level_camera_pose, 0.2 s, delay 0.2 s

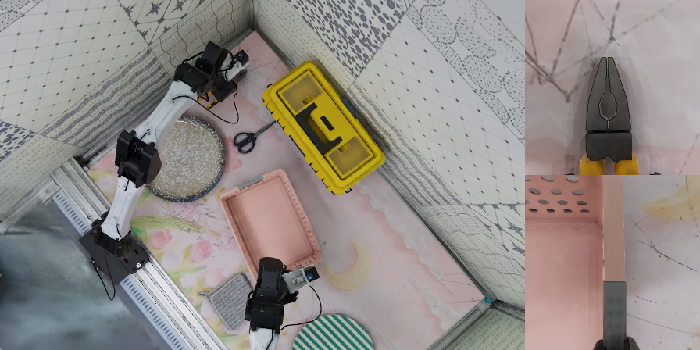R 78 1125 -197, 42 88 19, 41 0 -91, 11. L -106 1178 374, 31 92 22, 62 -2 -79, 39. Camera 1210, 0 100 8, 100 0 0
R520781201542588519541500409011 L473795344531592522562498421039

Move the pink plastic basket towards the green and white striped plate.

R525774203541588524546503411000 L475787346535590526561499421000
